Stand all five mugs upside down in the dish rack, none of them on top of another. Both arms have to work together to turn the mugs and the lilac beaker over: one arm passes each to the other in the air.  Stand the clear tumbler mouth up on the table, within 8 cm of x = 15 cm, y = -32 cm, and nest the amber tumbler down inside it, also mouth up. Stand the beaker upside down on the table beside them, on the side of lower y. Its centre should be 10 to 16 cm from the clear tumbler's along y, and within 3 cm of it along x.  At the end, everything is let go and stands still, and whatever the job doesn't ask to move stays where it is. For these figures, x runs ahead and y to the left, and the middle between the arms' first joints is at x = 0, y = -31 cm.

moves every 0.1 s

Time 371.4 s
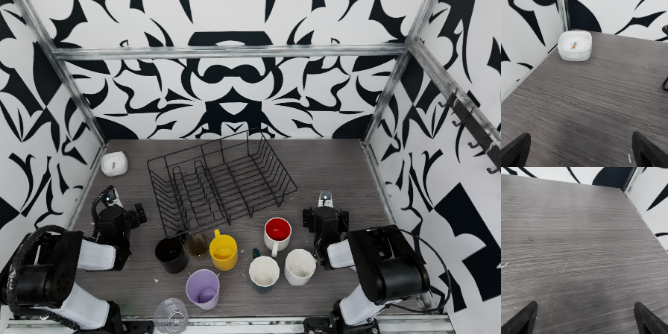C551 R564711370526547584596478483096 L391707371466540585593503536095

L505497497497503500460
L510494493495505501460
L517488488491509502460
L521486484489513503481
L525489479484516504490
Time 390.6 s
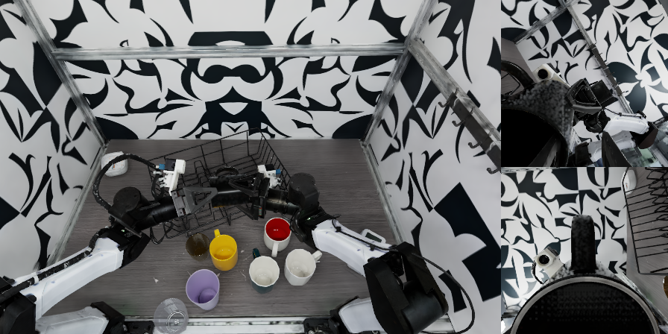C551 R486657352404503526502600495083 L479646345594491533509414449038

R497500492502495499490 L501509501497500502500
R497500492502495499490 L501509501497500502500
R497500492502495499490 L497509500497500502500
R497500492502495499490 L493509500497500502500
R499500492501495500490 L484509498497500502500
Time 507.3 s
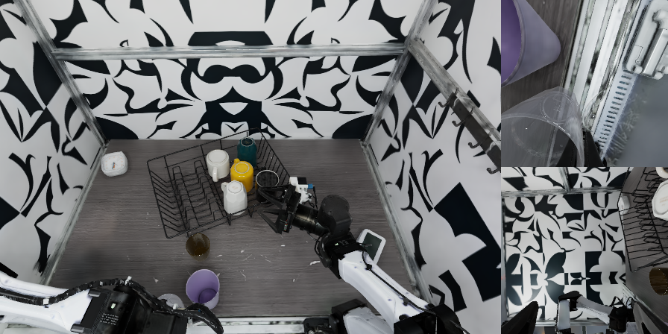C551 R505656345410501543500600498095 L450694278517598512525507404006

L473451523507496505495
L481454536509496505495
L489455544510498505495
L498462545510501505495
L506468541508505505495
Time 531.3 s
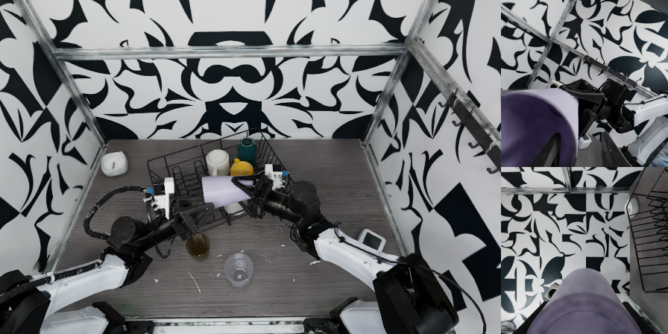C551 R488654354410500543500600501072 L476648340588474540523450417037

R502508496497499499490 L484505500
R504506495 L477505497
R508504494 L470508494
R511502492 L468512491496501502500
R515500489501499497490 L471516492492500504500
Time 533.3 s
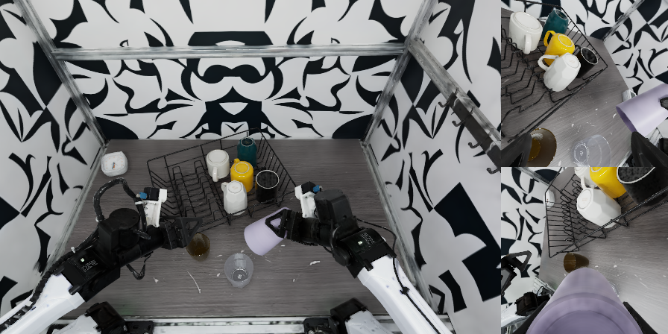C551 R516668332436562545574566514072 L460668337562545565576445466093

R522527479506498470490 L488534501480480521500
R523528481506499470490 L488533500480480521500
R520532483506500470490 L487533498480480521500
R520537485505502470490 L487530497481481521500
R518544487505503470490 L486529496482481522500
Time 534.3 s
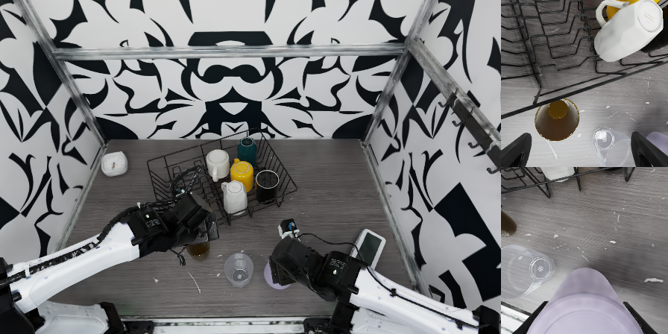C551 R521692319477584550596510528072 L464684338516587547597476511093

R505519506506506493490 L479516493490490515500
R504517505505505495490 L480514493491492514500
R504515504504505495490 L481513493492493514500
R504514504504504496490 L482511494493493513500
R504513503503503496490 L482510494494494512500
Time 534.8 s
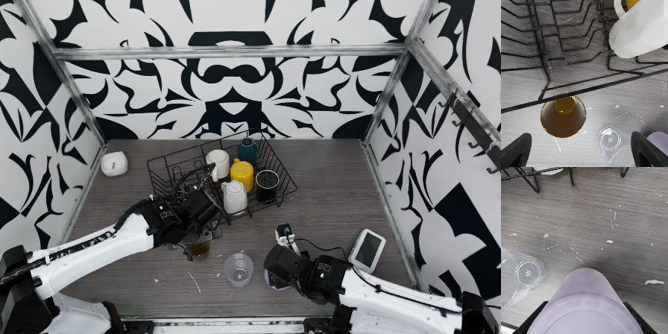C551 R521698319482583553597504526072 L463686337507591541597485518093

R505511502503503496490 L482509494495495511500
R505508502503503496490 L482511495494494513500
R505506502502503497490 L482513496492493515500
R506505502502503497490 L482513497492493515500
R507505502502503497490 L480511495493494513500
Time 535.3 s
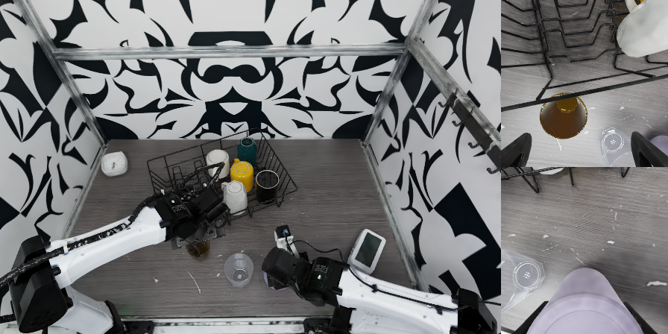C551 R520699319483582554597503525072 L464689338500593536597491522093

R507506502501503496490 L479507493495496511500
R506505501501502497490 L480505492496496510500
R504503501 L481505493497497509500
R503501500 L482505494497497509500
L484505495498497508500
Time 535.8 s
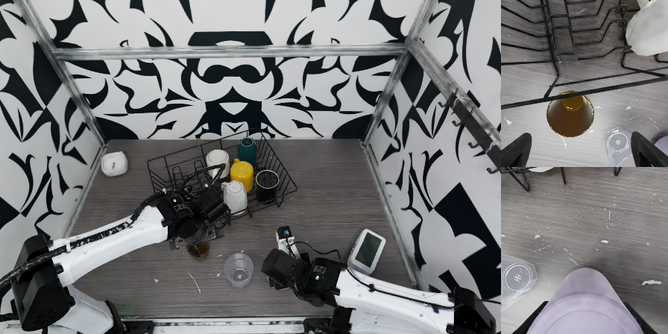C551 R522700320487582556597500523072 L462689337496594534597496524093

L487505496498498507500
L491503497499499505500
L495502498
L497501499
hold
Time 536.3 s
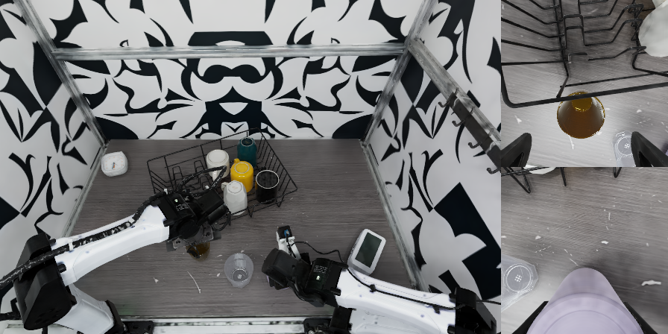C551 R522700320486582556597501523072 L459690336491594533597501525093

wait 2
R501503499 L500508499
R501506499 L500515499499500499500
R502507498499500499490 L499525499
R501507499 L501530500
R499505500 L504531502
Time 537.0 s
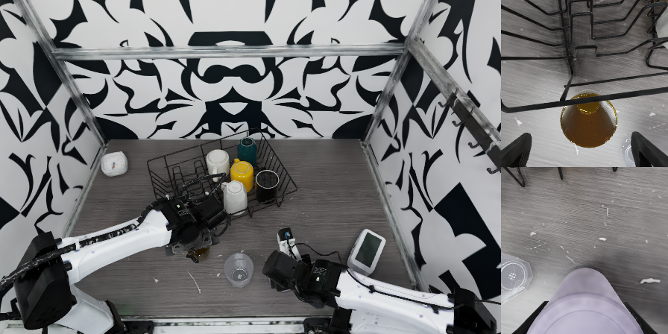C551 R523702319488583555597499523072 L457697335488594531597504526093

R498505500499500500490 L506531503
R498503501 L507524504501500497500
R497502501 L507519504501500496500
R497502501 L507511504501500496500
R498502500 L506507502501500497500
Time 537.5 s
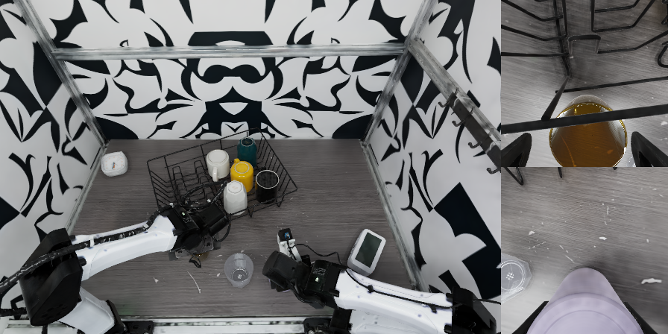C551 R523703319488583555597499523072 L458704336489594532597503526093

R498502500499500501523 L505505501
R498502500499500501523 L503505500
R499502500499500501521 L503505499
R500502499 L502504499
R500503498 L502503499
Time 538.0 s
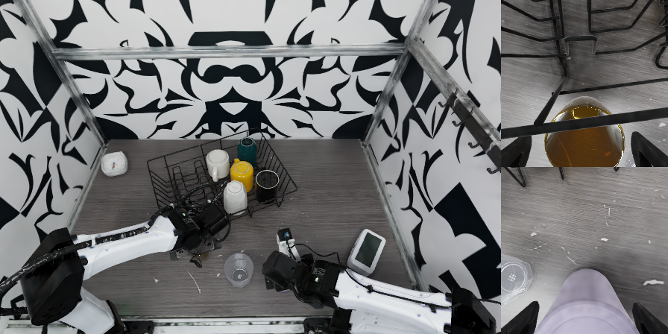C551 R523703319487582556597500523094 L458705336490594533597502526093

R500502498 L502502499
R500499498 L502502499
R500495499 L501501499
R500483499 L501501498
R500471499
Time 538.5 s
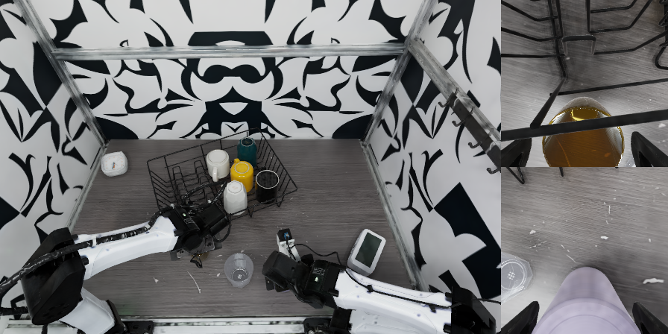C551 R523702319487583554597499523094 L458706336490594533597501526093

R499457500 L501500498499500499460
R500450500 L501500499499500499460
R504460498 L500500500499500500460
R513466503498500497500 L500500499499500500460
R521468508496500496500 L500500499499500500460
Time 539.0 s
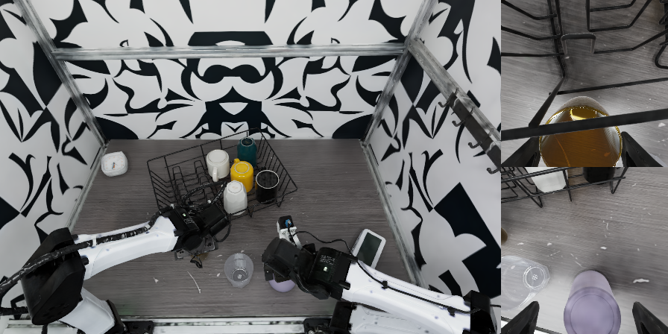C551 R522687321486582555598502521094 L459706336490594532597501526072

R520471510496500496500 L500500499499500500460
R520470513496498498500
R522474515495496497500
R523476517495496497500
R522477519494495497500 L501498498
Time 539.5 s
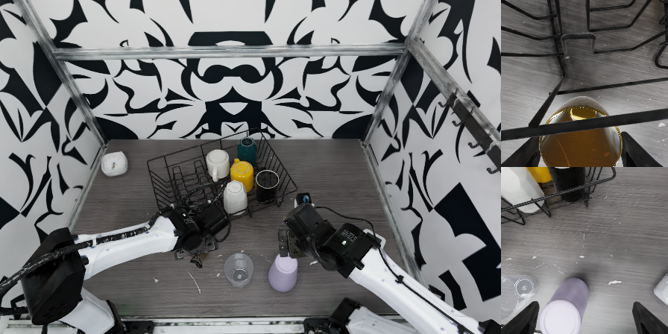C551 R533677330492585552599501514094 L459706336490594532597501526072

R521480520494493498500 L501496497
R519481520494493498500 L500495496
R520482521494493499500 L499494491
R520481522494493499500 L497492486
R515484518495493500500 L496492485
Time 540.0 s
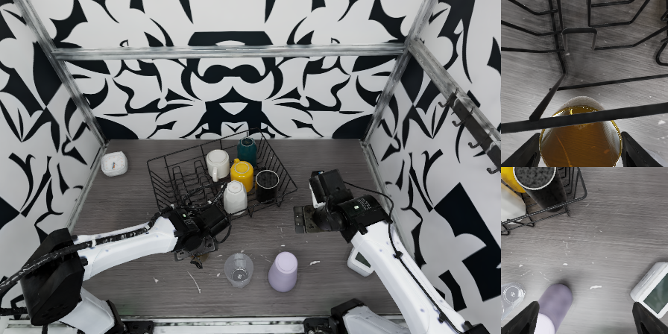C551 R544671341495589545599500511094 L459706334491595531597501526072

R514486516496493500500 L494489483
R513487514496493500500 L492486484
R507489509497494500500 L492476487
R502491504499495500500 L492468491
R497494497499495501500 L493458496503499500490
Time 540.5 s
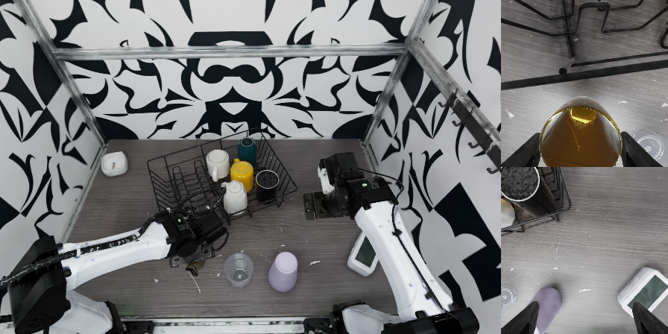C551 R549669347496591542599499513094 L457701329490595529597502526072

R495494496500495501500 L497448500504499500490
R496494496500496501500 L498454501504500499490
R497493497500497501500 L504457496503502500490
R497493498 L508459492502504502490
R498494499 L510465493502504502490
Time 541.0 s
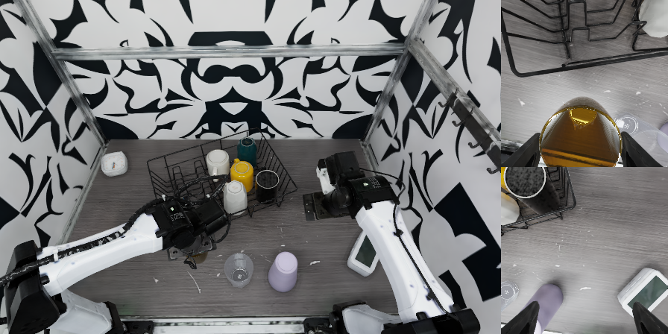C551 R548668346494591541599500516094 L461685328494595531597498524072

R499498499 L517470493502505502490
L520477491502506503490
L521480491502506503490
L527480491503507502490
L529482492503507502490
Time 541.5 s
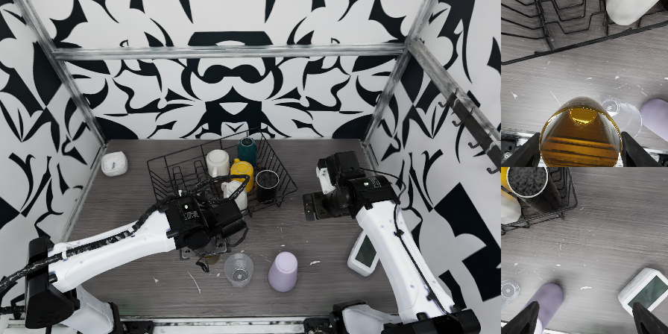C551 R548668346493591541599500517094 L472678324496595531599499514072

L528485493503506502490
L526489493503506501490
L521491494503505501490
L520492495504505501490
L518493496504504501490
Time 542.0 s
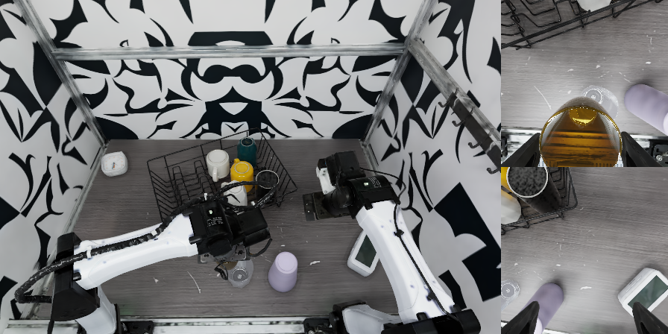C551 R548668346493591541599500517094 L484676319499595530600500505072

L511493499504502501490
L507494501504502500490
L506495502504501500490
L508495501504502500490
L510496501504502500490
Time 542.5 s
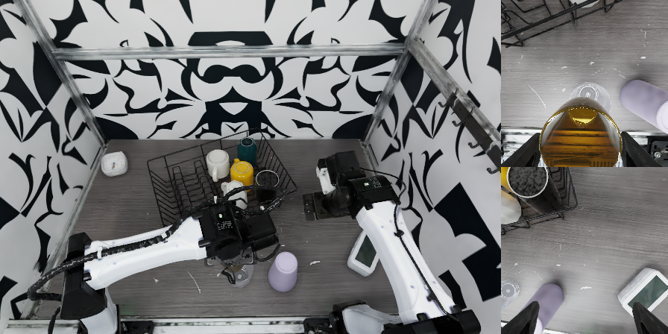C551 R548668346493591541599500517094 L488677318499595530600501503072

L510496501504502500490
L509495502504502499490
L509494502504502499490
L506493503504502499490
L505493503504501499490
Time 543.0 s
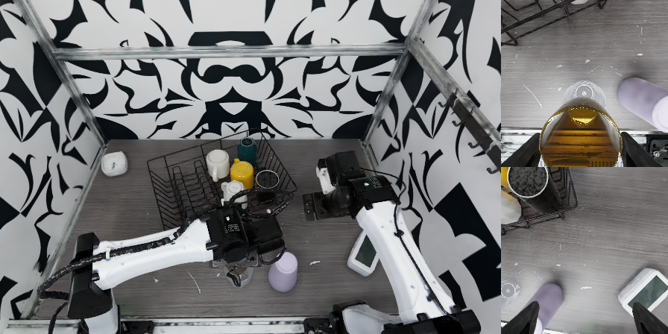C551 R548668346493591541599500517094 L490678317499595530600501501072

L503493503504501499490
L503493503504501499490
L503493503504501499490
L503493504504501499490
L502494504504501499490
L500495505504500500490
L499497504503500500490
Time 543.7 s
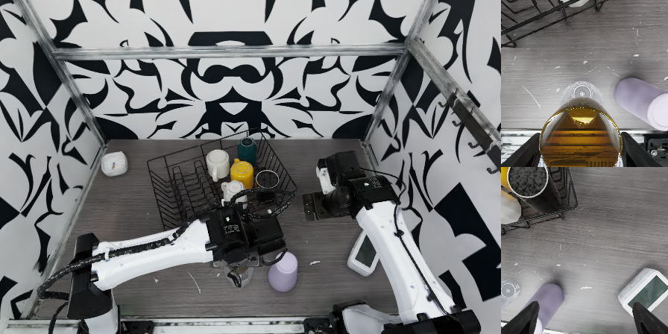C551 R548668346493591541599500517094 L491677317500595532600500501072

L500497503
L500498502
L500498501
hold
hold
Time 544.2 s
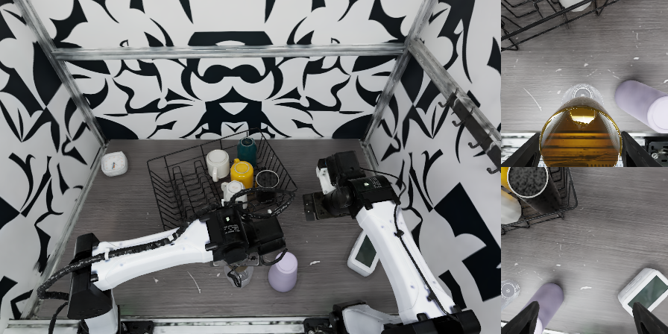C551 R548668346493591541599500517094 L491677318499594533600501501072

hold
L500506500
L500512500
L499524499
L498534499
L499536499
L501531499
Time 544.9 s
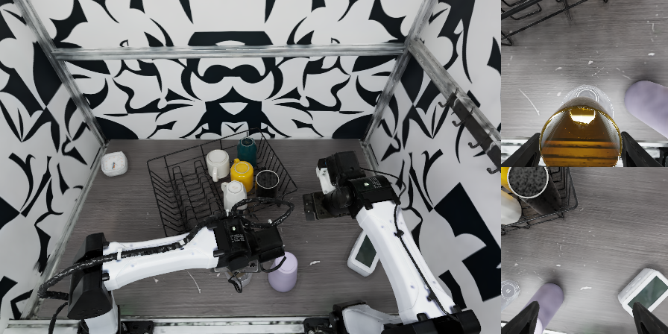C551 R548668346493591541599500517094 L490688318496595532600504501072

L503522500501501496490
L504517500501501496490
L503513500501501497490
L501512500
L499512499
